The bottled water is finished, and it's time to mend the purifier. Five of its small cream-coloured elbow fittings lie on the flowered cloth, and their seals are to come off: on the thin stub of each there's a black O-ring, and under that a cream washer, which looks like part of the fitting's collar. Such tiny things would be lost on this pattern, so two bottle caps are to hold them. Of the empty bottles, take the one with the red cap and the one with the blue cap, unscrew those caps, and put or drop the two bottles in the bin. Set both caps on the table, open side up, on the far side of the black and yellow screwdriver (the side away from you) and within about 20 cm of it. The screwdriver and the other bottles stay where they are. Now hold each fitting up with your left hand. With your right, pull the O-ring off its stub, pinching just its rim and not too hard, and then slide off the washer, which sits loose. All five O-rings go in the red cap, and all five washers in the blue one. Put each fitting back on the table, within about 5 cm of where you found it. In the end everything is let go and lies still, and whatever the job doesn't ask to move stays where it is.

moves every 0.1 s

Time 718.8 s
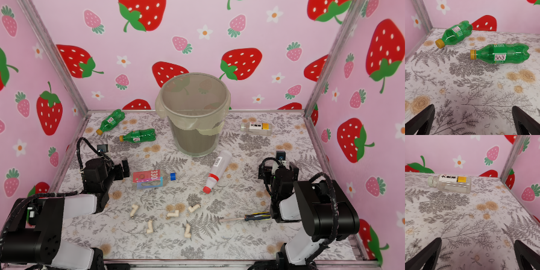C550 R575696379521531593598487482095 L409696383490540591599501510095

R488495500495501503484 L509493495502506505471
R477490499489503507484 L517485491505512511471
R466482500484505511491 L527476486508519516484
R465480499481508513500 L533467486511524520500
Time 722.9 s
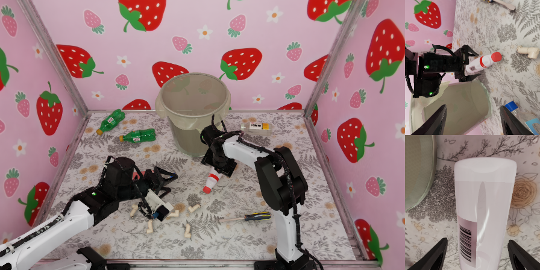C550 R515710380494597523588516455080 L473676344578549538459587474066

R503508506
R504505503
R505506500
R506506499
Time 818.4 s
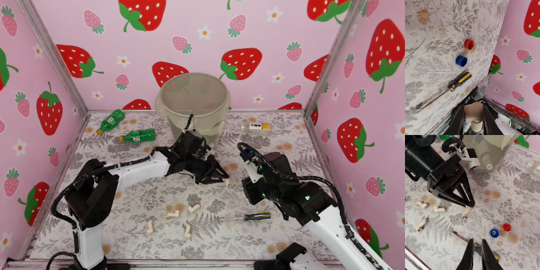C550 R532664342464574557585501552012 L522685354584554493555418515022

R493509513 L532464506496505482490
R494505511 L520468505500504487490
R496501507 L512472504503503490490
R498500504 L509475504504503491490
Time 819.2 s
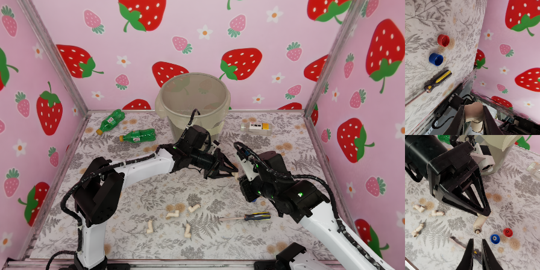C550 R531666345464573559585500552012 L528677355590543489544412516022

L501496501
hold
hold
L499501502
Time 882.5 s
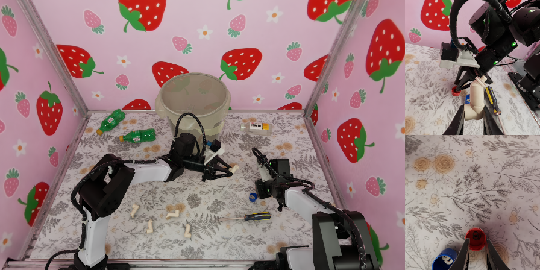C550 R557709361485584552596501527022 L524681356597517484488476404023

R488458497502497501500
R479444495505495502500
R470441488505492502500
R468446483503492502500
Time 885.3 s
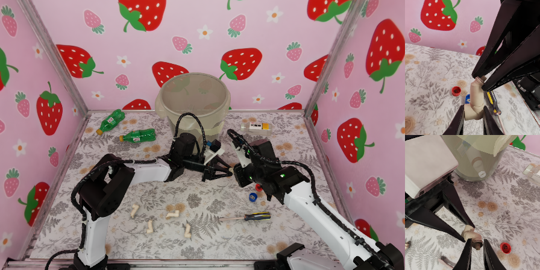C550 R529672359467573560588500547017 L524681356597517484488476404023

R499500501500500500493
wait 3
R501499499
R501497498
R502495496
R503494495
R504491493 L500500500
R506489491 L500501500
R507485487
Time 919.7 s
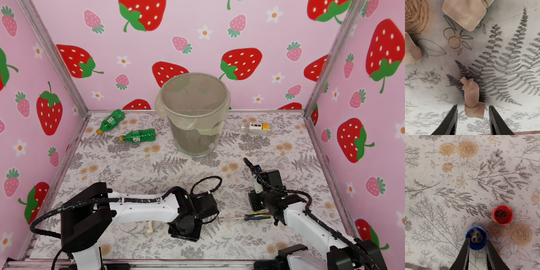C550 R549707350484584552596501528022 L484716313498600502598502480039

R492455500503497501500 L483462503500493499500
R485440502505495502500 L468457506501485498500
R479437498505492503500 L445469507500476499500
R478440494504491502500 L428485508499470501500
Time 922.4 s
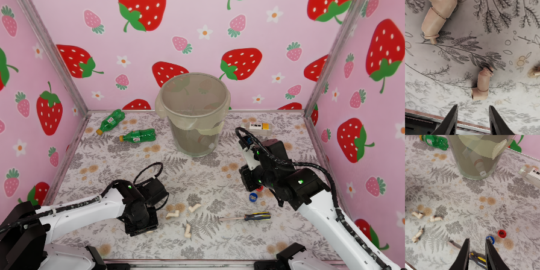C550 R532660350467573559588501548022 L449712317497600500595503530039

L507524505
L508513506503501498500
L507508506503501498500
L505505504
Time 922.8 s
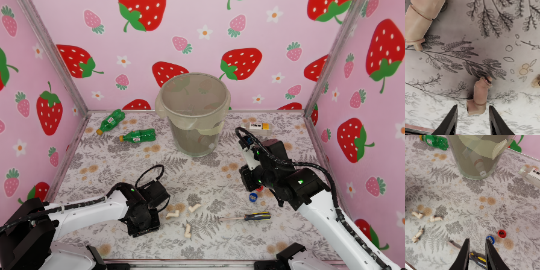C550 R532660350467573559588501548022 L450715318499600502595500530039

L503505502
L502505501
L501505500
L500504500
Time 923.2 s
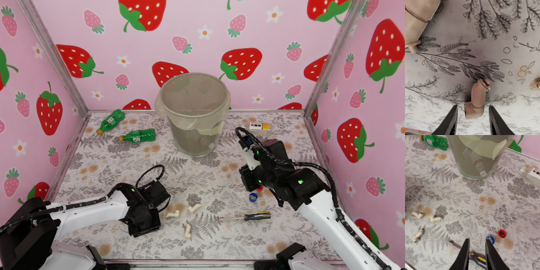C550 R532660350467573559588501548022 L450716318500600502595500530039

L500502500
hold
hold
hold
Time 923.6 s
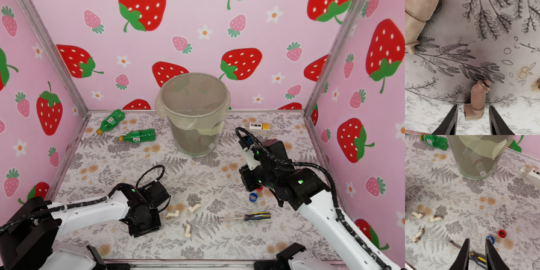C550 R532660350467573559588501548022 L450717319500600502595500530039

R500500500500500500489 L500500500500500501474
R500500500500500500489 L500500500500500501474
R500500500500500500494 L500500501500500501486
L499500501500500501491
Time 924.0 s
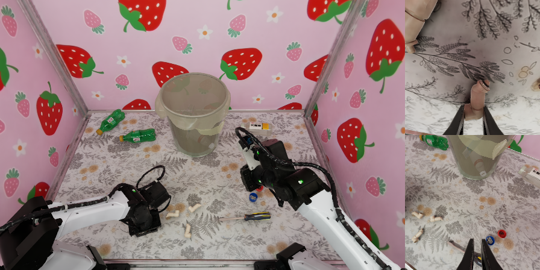C550 R532660350467573559588501548012 L450717318499600502595500530022

L500499501500500501491
L500499501500500501491
L500482501
L501465501
L522453513505510488490
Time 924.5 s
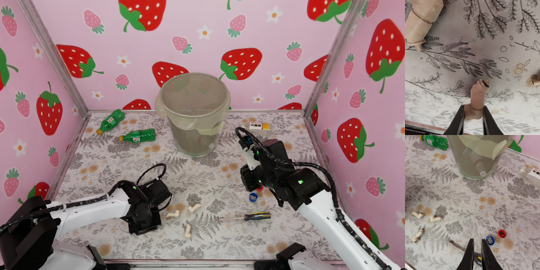C550 R532660350467573559588501548012 L451712319499600503596501530022

L541449523510519477490
L558458529514530469490
L570466533518537465490
L577470539523540462490
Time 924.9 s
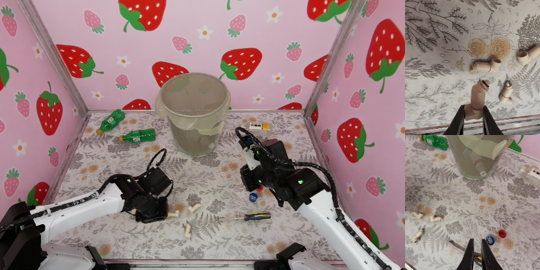C550 R532660350467573559588501548012 L465702326524597511597476505022

L583468544528542460490
L586465547534543460490
L586462547539543460490
L585458547544542460490
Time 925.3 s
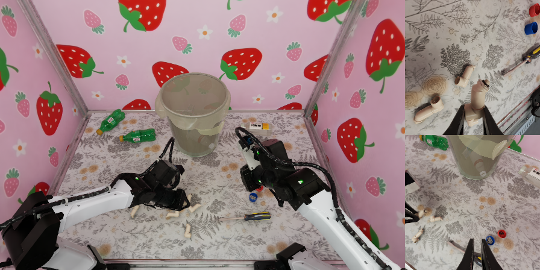C550 R532660350467573559588501548012 L484699335553583515583453468022

L583455546547541461490
L581452544551539462490
L580446544554538462490
R502506505 L576437543556535462490
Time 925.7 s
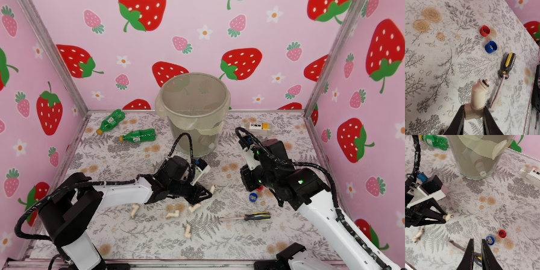C550 R532660350467573559588501548012 L505700345578561514551451430022

R503511509 L571430541557532463490
R500516512 L555433531550526468490
R497520513 L542438523542521472490
R494519511 L526447512531515479490
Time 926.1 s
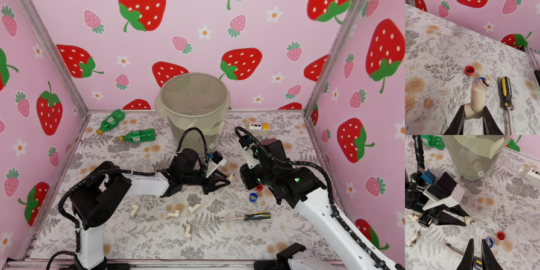C550 R533662352468573560588500547012 L522694354593535511522472406022

R495515509 L515454507523511484490
R496510506 L508460504517508487490
R498508504 L506464504514506489490
R499508502 L505466504513505489490
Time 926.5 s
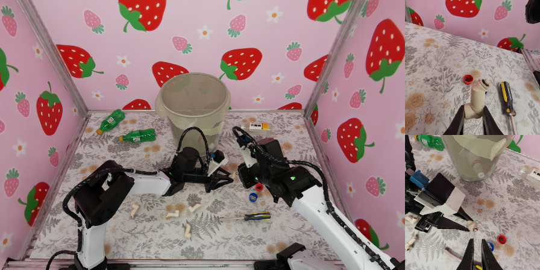C550 R531664355468573561588500547012 L525690355595529508514480403022

R499509501 L505468504512505490490
R500509500 L504470504510504491490
R500509500 L502477504508502493490
R500508500 L501485502505501495490
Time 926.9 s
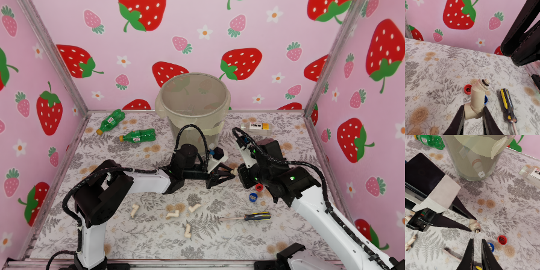C550 R531665355467573560588500548012 L526684356598521507510487401022

R500504500 L500491500503500497490
L500495500
L499498500
hold
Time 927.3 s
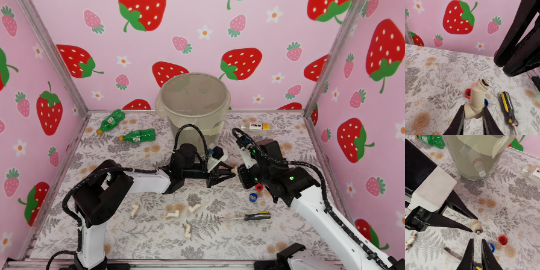C550 R531666355467573560588500548012 L527683356598518507509489401022

hold
hold
R500505503
R500509505
R500509506
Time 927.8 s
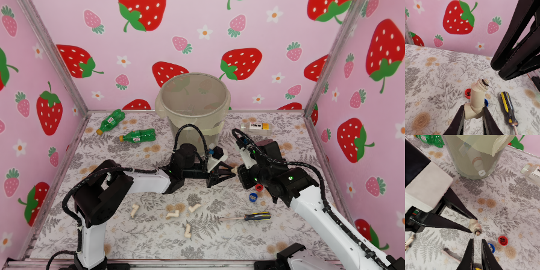C550 R531668355467574559588500548012 L527682356598518507509489401022

R498507506
R498501505
R498499503 L499503500
R499499502 L499502500
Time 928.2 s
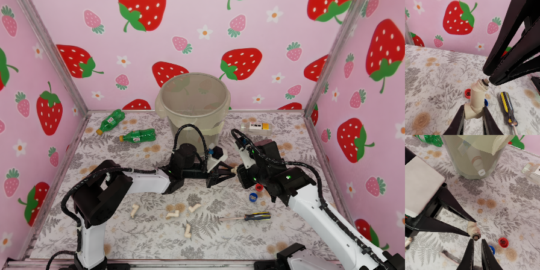C550 R531669357467574559588500548012 L526682356598518507509490401022

hold
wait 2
R499501500
R498502500
R498502500
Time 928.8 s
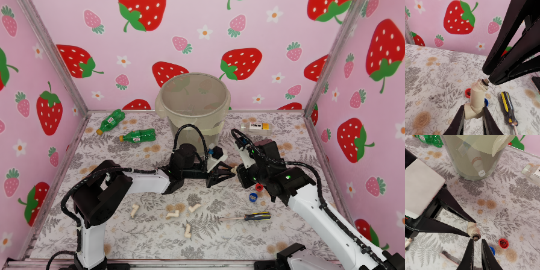C550 R531669357467573560588500548012 L526682356598519507510489401022

R498502500
R499501500
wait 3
R499501499
hold
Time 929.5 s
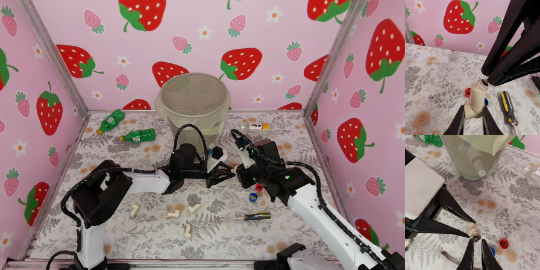C550 R531670357467573559588500548012 L526682356598519507510489401022

hold
hold
hold
hold
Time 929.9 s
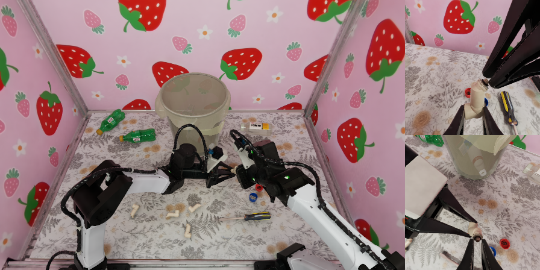C550 R530670357467573559587501548012 L526682356598519507510489401022

R500501501
R500502502
R499503502
R499503503
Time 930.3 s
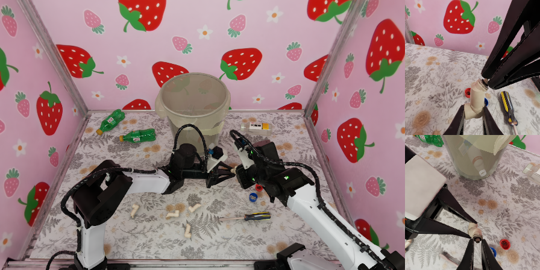C550 R530670357467573559588501548012 L526682356598519507510489401022

R499503503
R499504503
R499504503
R499504503
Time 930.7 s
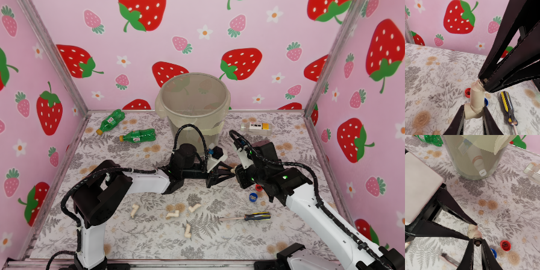C550 R530671358467573559588501548012 L526683356598519507510489401022

R499502503
R499501502
R499501502
hold
hold
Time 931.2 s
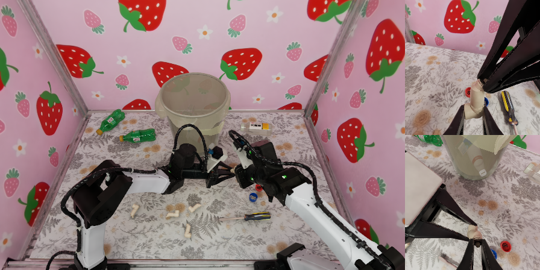C550 R530672358467573559588501548012 L526683357598519508510489401022

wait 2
L501499499
L501499498
R500500500500500500495 L501499499
R500500500500500500495
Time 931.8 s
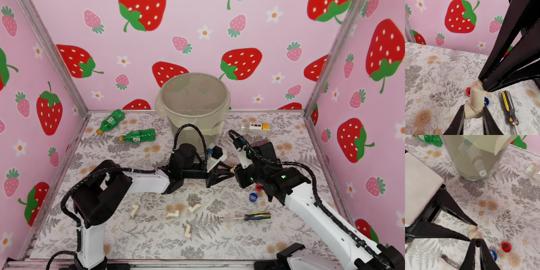C550 R530672358467573559588501548008 L526683357598519508511489401022

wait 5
R501500500500500500506
hold
hold
hold
R501498498
R502496496
R503493493500502501500
R505490490499503503500
R508486487497507506500
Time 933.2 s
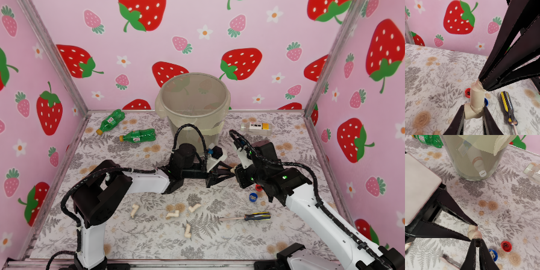C550 R530671358466573560588502547007 L526682356598518507509489401022

R509483485495510508500
R510481483492515512500 L500503503
R511478482491519515500 L499504505499497502490
R512475482490523519500 L497506507498496503490
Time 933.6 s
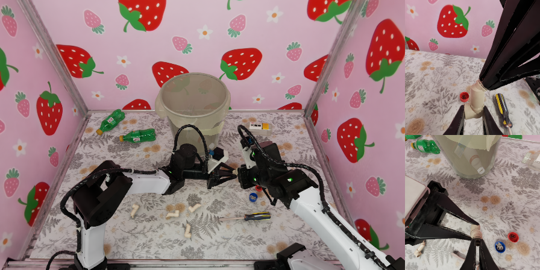C550 R532668354466573559593515535007 L527680354599516503505490401022

R512474481489526521500 L496508509498496503490
R512476482487527523500 L496509508498496503490
R511481483486528524500 L499505502
R509486485485528523500 L502503497
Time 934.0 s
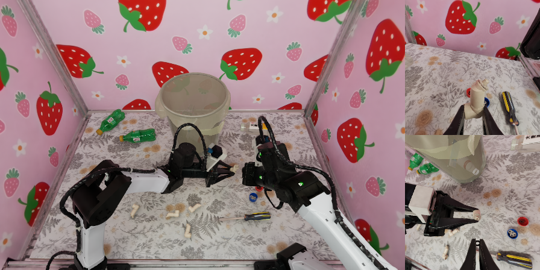C550 R534663350465572560592538508007 L526682357598519509511489401022

R508487486486527523500 L503502496
R507487489488524521500 L503501496
R507488490490522518500 L502501497
R505490492493515512500 L501502498
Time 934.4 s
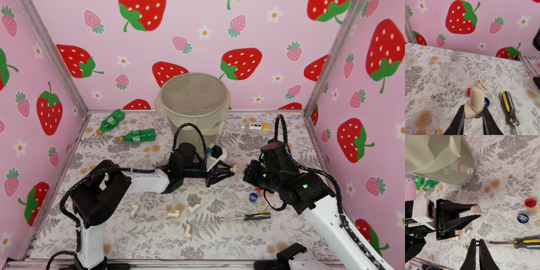C550 R536662347465572560582554483007 L526682357598519509511489401022

R504491494496509508500 L501501498
R505491496498505504500 L501501499
R504491496500503502500 L501501499
R503491496 L501501499
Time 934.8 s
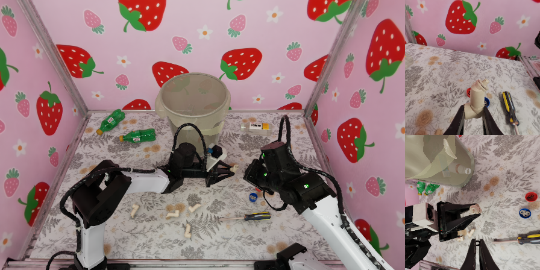C550 R536662346465572560579557477007 L526682357598519509511489401022

R503491496 L501501498
R503492497
R502496498
hold
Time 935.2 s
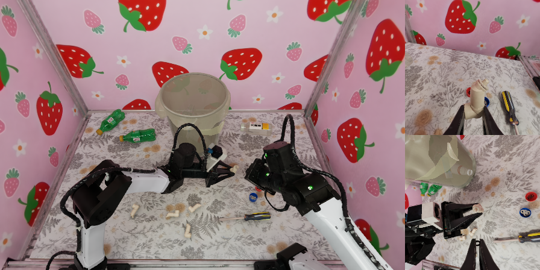C550 R536660345465571561578558477007 L526682357598519508511489401022

hold
hold
hold
hold
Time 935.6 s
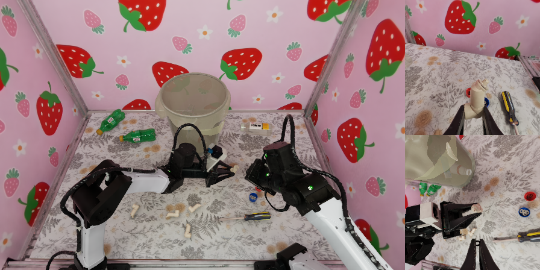C550 R537660345465572561578558476007 L526682357598519508510489401022

R505509504500496496500
R510518506501493492500
R516535512502487485500
R517550516502481480500
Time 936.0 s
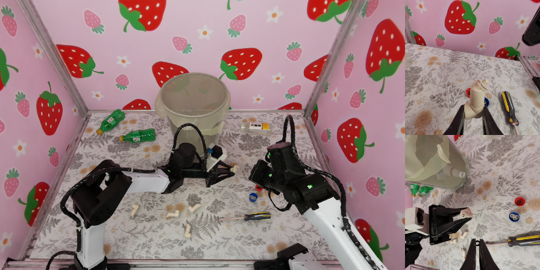C550 R542666347471575560584550478007 L526682357598519508510489401022

R517556520503476477500
R516554523505473477500
R515552525506472477500
R515550526507471477500
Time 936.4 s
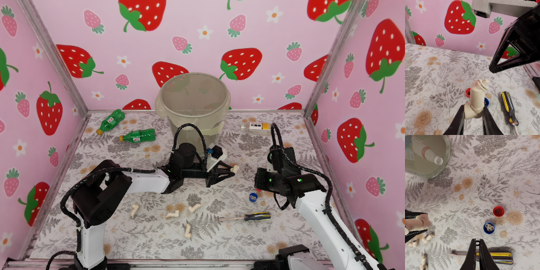C550 R550684353479582552596528494007 L526682357598519508510489401022

R515550526508471477500
R516550526508471477500
R513548523508475481500
R509546520508479485500
